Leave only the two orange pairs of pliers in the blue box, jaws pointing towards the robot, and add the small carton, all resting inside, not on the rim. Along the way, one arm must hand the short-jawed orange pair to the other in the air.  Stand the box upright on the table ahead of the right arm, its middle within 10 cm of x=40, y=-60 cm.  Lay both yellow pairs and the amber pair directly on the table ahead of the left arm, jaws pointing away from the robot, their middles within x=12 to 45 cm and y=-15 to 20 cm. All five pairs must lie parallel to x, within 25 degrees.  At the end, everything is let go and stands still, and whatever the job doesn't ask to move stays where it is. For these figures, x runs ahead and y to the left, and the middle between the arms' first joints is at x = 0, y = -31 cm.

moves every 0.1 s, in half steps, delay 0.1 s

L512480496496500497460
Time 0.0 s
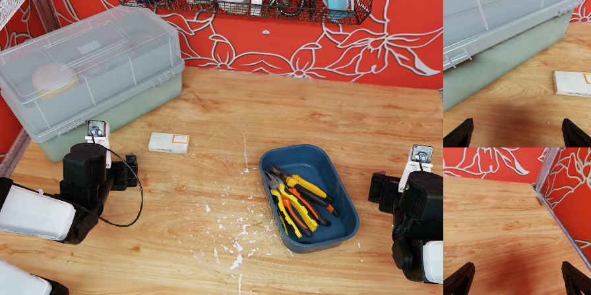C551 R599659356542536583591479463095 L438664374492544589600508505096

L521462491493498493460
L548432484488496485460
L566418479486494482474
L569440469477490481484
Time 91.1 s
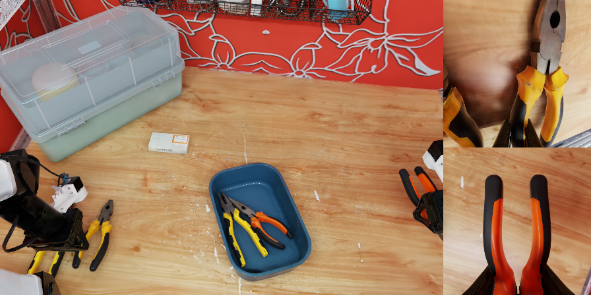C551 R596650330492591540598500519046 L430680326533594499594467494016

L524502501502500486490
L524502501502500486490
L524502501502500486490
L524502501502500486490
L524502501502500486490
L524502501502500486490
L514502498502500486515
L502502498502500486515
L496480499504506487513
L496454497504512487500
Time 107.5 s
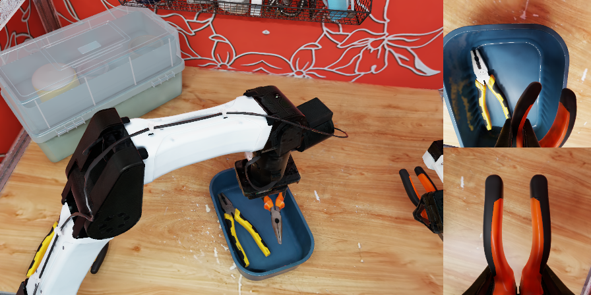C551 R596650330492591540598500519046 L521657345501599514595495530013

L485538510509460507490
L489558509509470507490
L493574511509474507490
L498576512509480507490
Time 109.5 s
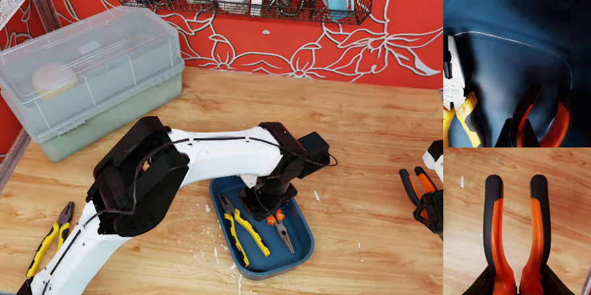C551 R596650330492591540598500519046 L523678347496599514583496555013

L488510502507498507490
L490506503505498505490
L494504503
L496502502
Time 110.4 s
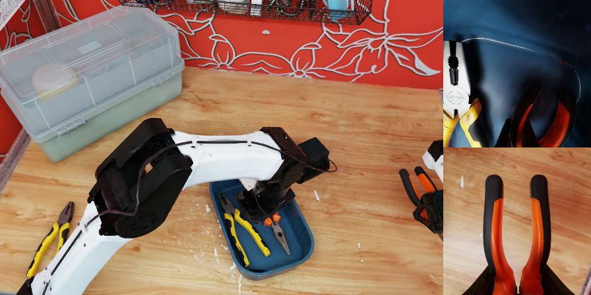C551 R596650330492591540598500519046 L521680347492598517583497556013

L502500500500500498511
L502498500500500498509
hold
hold
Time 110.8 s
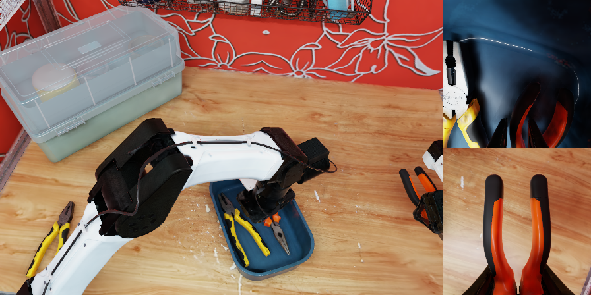C551 R596650330492591540598500519046 L522680347492598518583497556024

hold
L498478498
L498456496
L497430494
L501404496
L504390481498502496500
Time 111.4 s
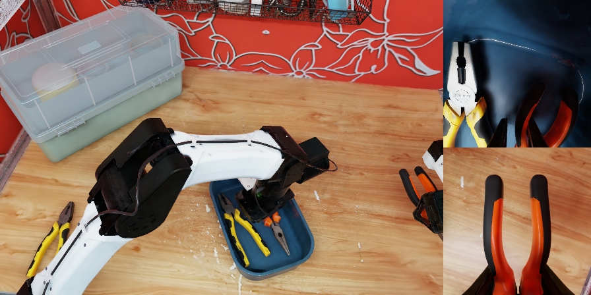C551 R596650330492591540598500519046 L521678347490598516583499556024

L499388462496504497500
L495414444492506499500
L494442440490506499500
L495462448490504499500
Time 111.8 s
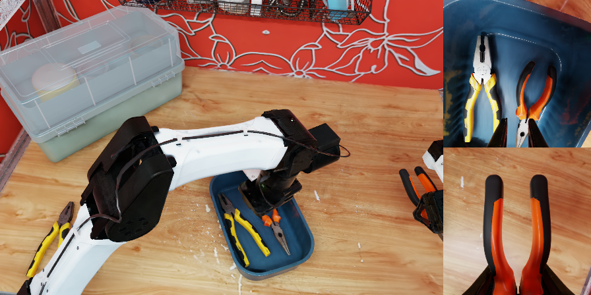C551 R596650330492591540598500519046 L522666343492598516584499554024

L497470458492502499500
L495472464494500499500
L494470471
L494470472496500497500
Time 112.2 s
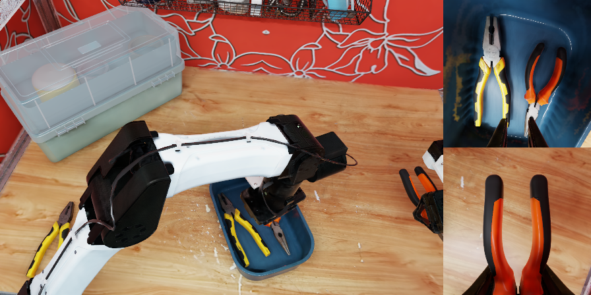C551 R596650330492591540598500519046 L522665337491599513585501552024

L494472472496502497500
L494474472496502497500
L495474474
L495476480
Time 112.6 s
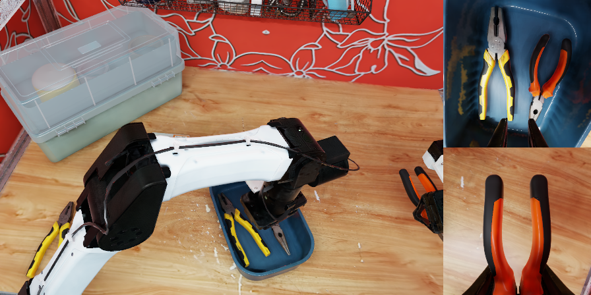C551 R596650330492591540598500519046 L522664334491599512586502551024

L496476486
L495476493
L495476493
L495476493
L495476493
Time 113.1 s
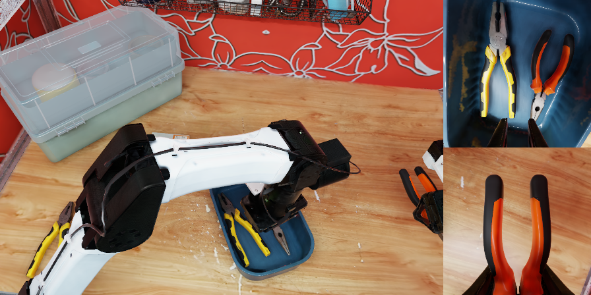C551 R596650330492591540598500519046 L522664333491599511586502551024

L495478495
L496486497
L498496498
hold
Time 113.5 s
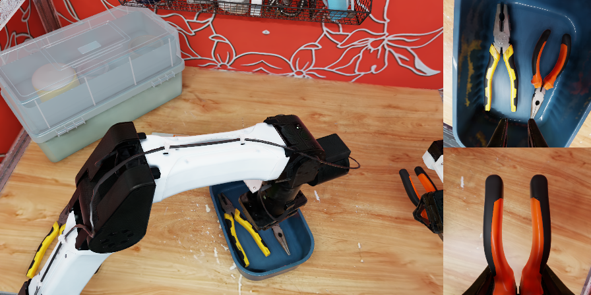C551 R596650330492591540598500519046 L521661332493599511586501551024

hold
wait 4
L489512511498496500508
L477520521498492500508
L477544521498494500505
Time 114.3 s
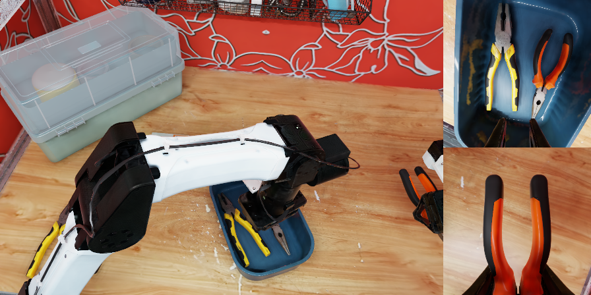C551 R596650330492591540598500519046 L521662332492599510586502551029

L485554522
L502536516503498494500
L514532512503500492500
L518532512505502489500
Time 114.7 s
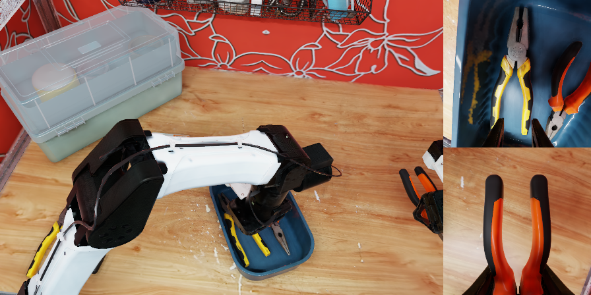C551 R596650330492591540598500519046 L516669333488599508584506554031

L511530509503502494500
L507532507
L511528509501502494500
L509534507
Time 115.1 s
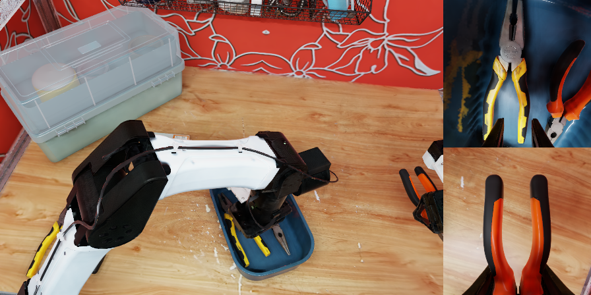C551 R596650330492591540598500519046 L517673334491599509584503554031

L507528507
L507528507
L505530507
L501536506
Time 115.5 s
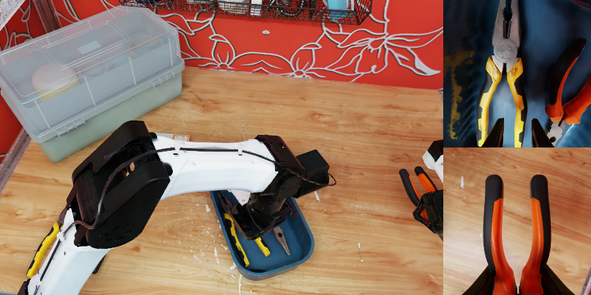C551 R596650330492591540598500519046 L518675334493599509584501554031

L501538506
L499540506
L499536506
L499534504
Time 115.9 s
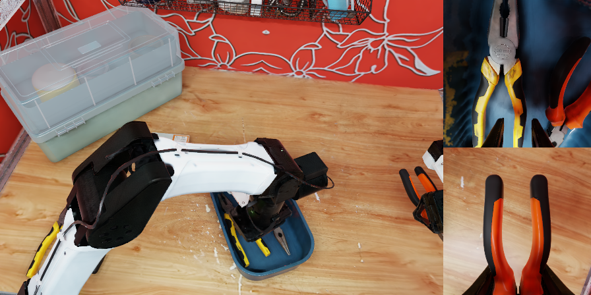C551 R596650330492591540598500519046 L518677334494599510584500554031

L499530504
L497528504
L497526504
L496526502
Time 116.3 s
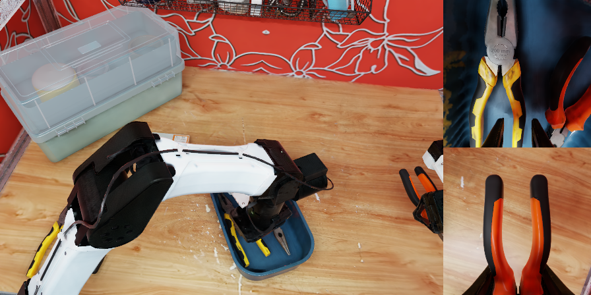C551 R596650330492591540598500519046 L518677334494599510584500554031

L496524502
L496514502
L499504504
hold
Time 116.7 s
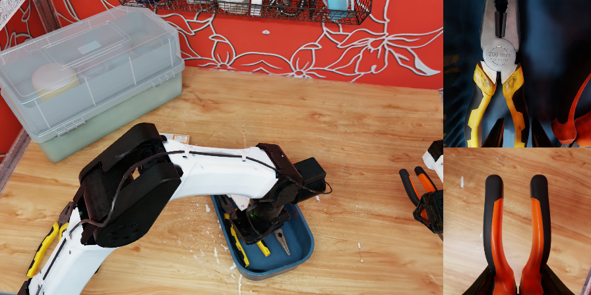C551 R596650330492591540598500519046 L518681334492599509584502554031

hold
L500500502502498500469
L500500502502498500469
L496500501500498502487
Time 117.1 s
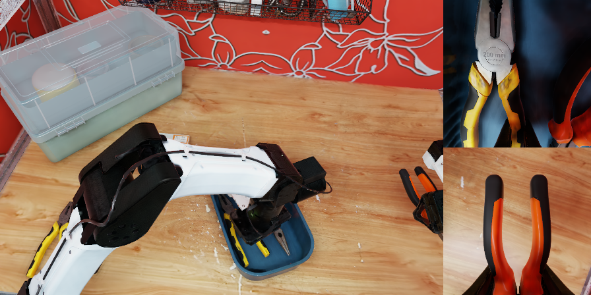C551 R596650330492591540598500519046 L518681334493599509585501553014

L496500501500498502487
L496500501500500502487
L496500501
L496500501
L496500501
L496480501499500506490
L496462499495500511490
L496434499495500511490
L498406500497500508490
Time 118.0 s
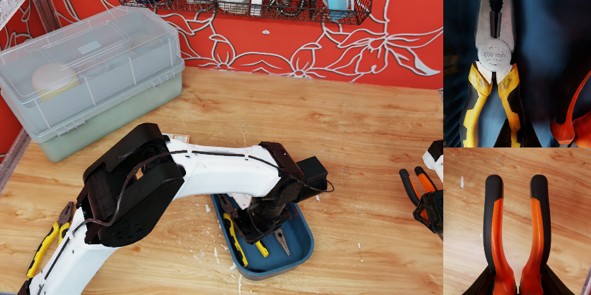C551 R596650330492591540598500519046 L518680334490599507584505553015

L498384500
L494374499
L487406496
L483436494
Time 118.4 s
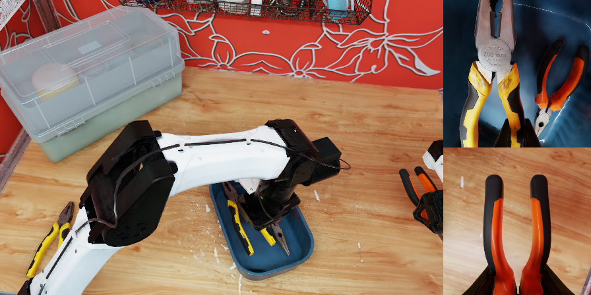C551 R596650330492591540598500519046 L520667335488599507584506554015

L483460492
L492464497
L498466500
L502466500503500496490
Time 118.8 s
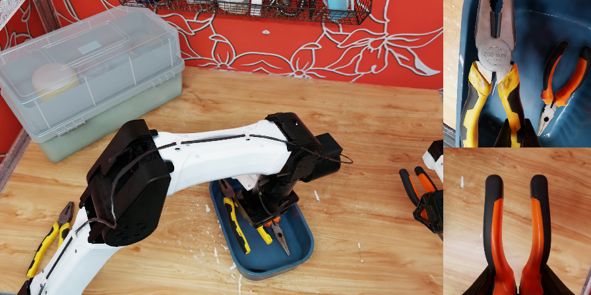C551 R596650330492591540598500519046 L518665334485599505584510554015

L504468501505500493490
L504470503505500493490
L504474501503500494490
L502480502
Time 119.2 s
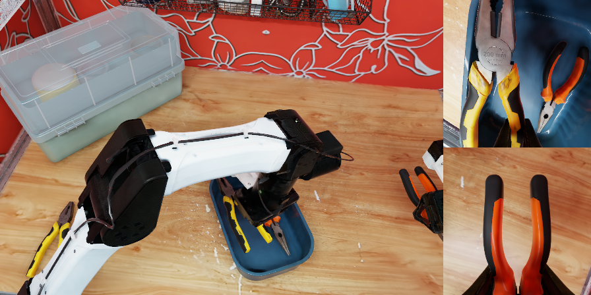C551 R596650330492591540598500519046 L518663334485599505584509554015

L502488502
hold
hold
hold
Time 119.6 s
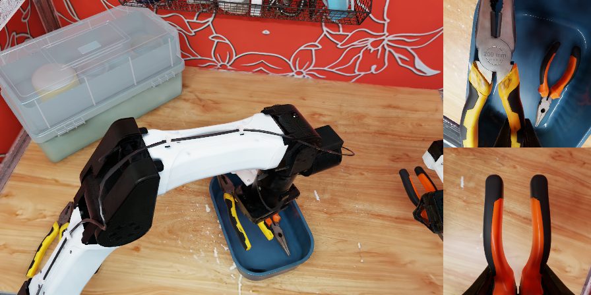C551 R596650330492591540598500519046 L518660334487599506584507554015

L500504500
hold
L500504500
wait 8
L481488496500508500490
L465472494500514500490
L444464491501520506490
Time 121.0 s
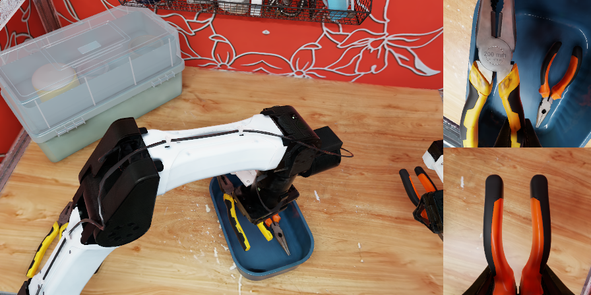C551 R596650330492591540598500519046 L517661334487599506585508553015

L434462492500524512490
L418474490497530525490
L403490486494532535490
L420498490496526533490
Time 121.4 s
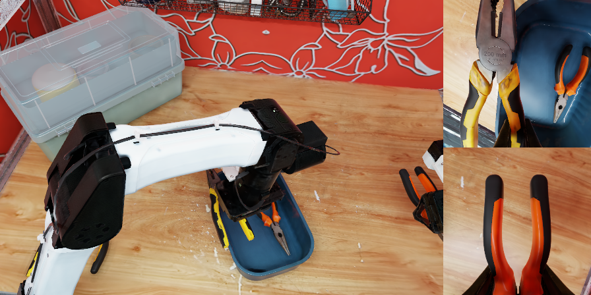C551 R596650330492591540598500519046 L508655332484598507590512543015

L418498488496526533490
L414498491496528533490
L416498491496526531490
L410504489498526516490
